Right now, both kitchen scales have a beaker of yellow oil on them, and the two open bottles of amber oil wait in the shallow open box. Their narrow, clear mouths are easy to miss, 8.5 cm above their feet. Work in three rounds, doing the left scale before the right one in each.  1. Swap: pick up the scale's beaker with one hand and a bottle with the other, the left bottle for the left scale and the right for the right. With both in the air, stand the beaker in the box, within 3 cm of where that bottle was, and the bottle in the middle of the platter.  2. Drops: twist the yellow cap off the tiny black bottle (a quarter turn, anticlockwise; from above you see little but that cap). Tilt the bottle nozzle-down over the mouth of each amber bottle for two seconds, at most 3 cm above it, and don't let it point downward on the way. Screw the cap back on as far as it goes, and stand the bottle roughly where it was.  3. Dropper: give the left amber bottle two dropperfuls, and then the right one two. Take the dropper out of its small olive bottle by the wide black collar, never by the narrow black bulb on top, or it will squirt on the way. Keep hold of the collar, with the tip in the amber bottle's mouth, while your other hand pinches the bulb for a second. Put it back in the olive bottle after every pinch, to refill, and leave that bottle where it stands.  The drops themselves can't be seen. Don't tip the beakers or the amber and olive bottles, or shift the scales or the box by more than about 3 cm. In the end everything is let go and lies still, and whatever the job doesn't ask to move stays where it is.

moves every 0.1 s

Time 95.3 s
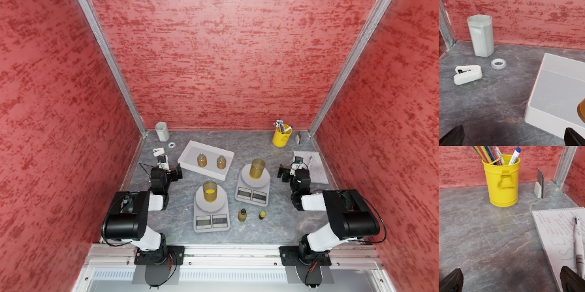C550 R598702381516532593599497484090 L439700382499531595600494503090

R488492495499496500462 L510493491498502501500
R477484489497492499462 L521487483497505501500
R467476484496489499480 L529480475496507502500
R472480486497490499500 L524486479496505502500
R473486486494490498500 L522495476492504502500
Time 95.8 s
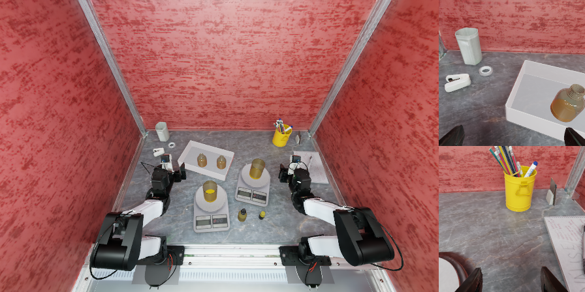C550 R590694377508532594600497493053 L447691377506529595600495496090

R472489485492490498500 L522500474489504503500
R465481483492487498500 L526494470489505503500
R472481487495490498500 L519493477492503502500
R473483487494490498500 L518492479492503502500
R472487485492490497500 L519490478492502502500
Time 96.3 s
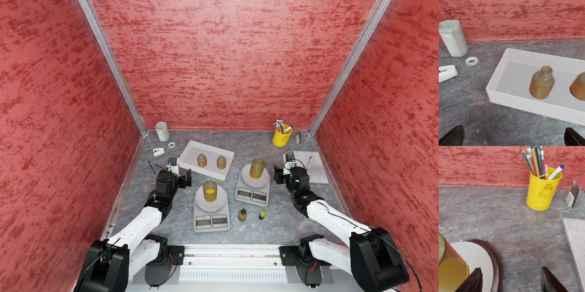C550 R578687372495538592600496507053 L457688367512538592599498487090

R467481482492488497500 L525482474492504502500
R474481486495491498500 L518482481495502501500
R473483488495490498500 L515486481494501502500
R470488488494490497500 L516491479492501502500
R466485489494489497500 L520487476493503502500
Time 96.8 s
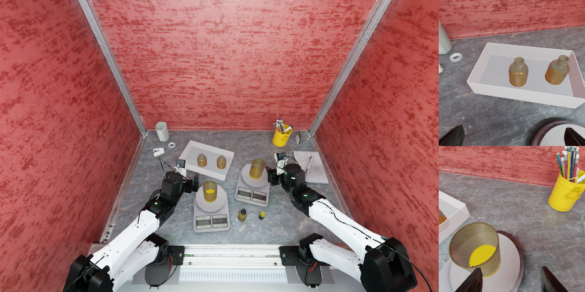C550 R565681367482545588597495522053 L468682359519545587598499479090

R461483493495488498500 L518483478495503501500
R460487497495489498500 L515485479495502501500
R464493499495490498500 L512490482495501502500
R463498503495491498500 L510492484495501502500
R462499508496492499500 L508493487496501501500
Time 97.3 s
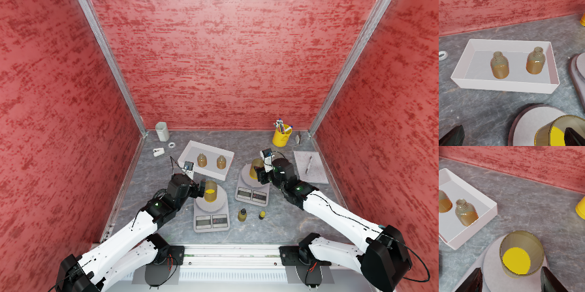C550 R550678367472550582593493536053 L476679351525551583596500471090

R462498510497492500500 L507494489496501501500
R461499513498492501500 L507495491497501500500
R460499515499492502500 L507495492497502500500
R458499517499492502500 L506496493498502500500
R456497519500492502500 L507495493498502500500
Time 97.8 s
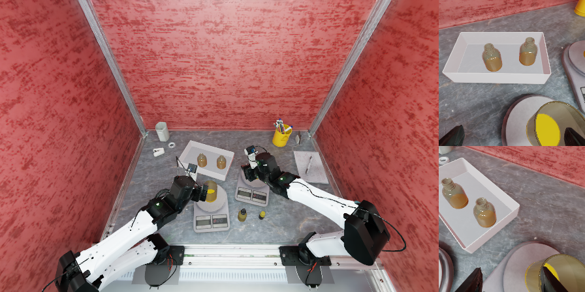C550 R535682372465557574588494546053 L479680347527555579594501467090

R455495520501492503500 L509495492498503500500
R455494520501492503500 L509494493498503500500
R454496520501491503500 L508495493498503499500
R454497520500491503500 L508495493498503499500
R455498519500491502500 L509495493498503499500
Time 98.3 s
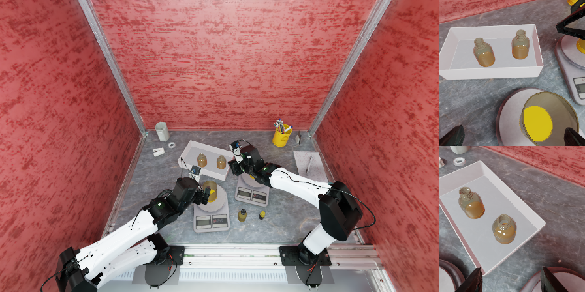C550 R519685380458559569584496554053 L482681344529559575593502462090

R454499518500490502500 L511495492497504499500
R454500516500490501500 L512495492497504499500
R456503515499490500500 L511495492497504499500
R457505514498490500500 L511495491497504499500
R458507514497490499500 L511495491497504499500
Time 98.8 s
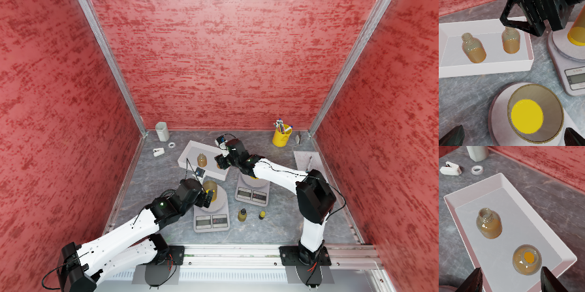C550 R502686388450559564578498563053 L485683341532562571590502457090

R461508512497491499500 L511495492497504498500
R471507507497493499500 L508495494498503498500
R476507504497493498500 L507494495498503498500
R478506503498494498500 L507494495499503498500
R478505505498494499500 L508494495499503498500
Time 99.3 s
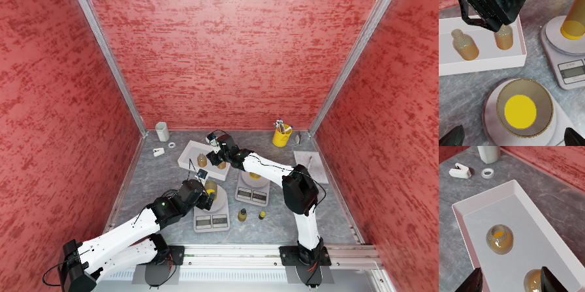C550 R492688392446560559574499568053 L487684339534565568589502454090

R480507503498494499500 L508493496
R483507501498495499500 L506493496
R486507501498496499500 L506493497499501498500
R487505500499496499500 L505492497
R486504501499496499500 L505492498499501498500
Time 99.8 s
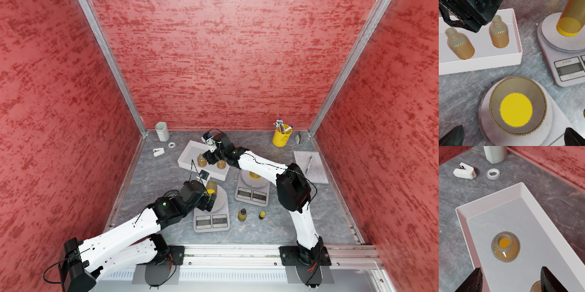C550 R487689394445562556571500570053 L488684338535566567588501452090

R486504501499496499500 L505492498
R487504501499496499500 L505492498
R491505499499497499500 L504492498
R494505498499497499500 L504492498
R494504498 L503491499
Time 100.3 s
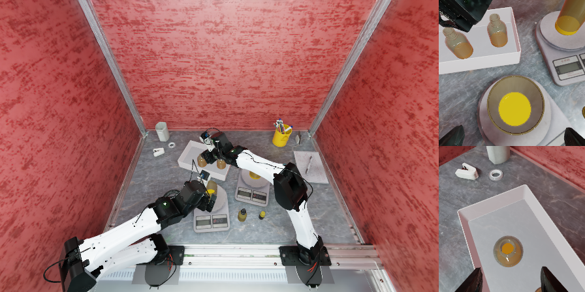C550 R485689395444562555570500571053 L489684338536566566588501452090

R494504498 L503492499
R494503499 L503493499
R495503498 L502496499
R497502499 L501498499
hold
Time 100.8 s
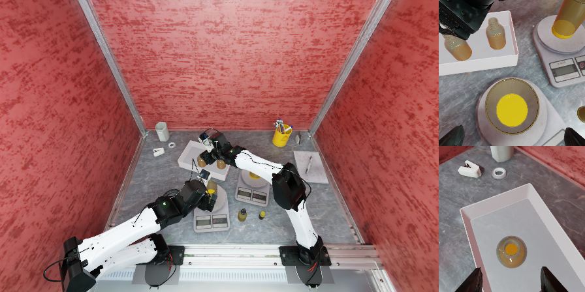C550 R484691394443563553568500573053 L490682338537565566588500452090

hold
hold
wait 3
R496511505 L502509507
R492519509 L505517512
R490524511 L506524516
